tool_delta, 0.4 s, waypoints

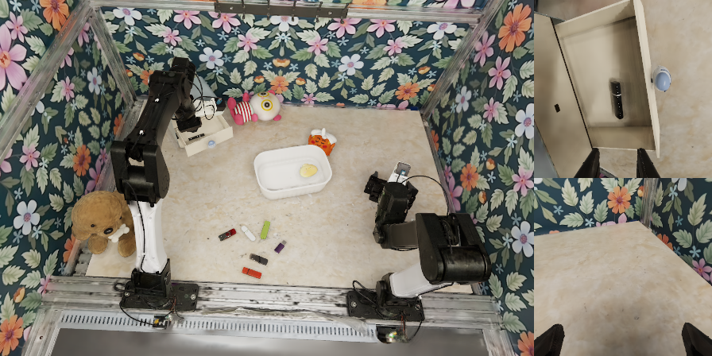R 404 846 537, 36 31 88, 93 -1 -37, 92. L -216 776 687, 2 95 30, 31 28 -91, 29. Camera 944, 2 84 54, 100 -2 0

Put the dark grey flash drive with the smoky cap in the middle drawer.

R500500500 L531640450482511525501
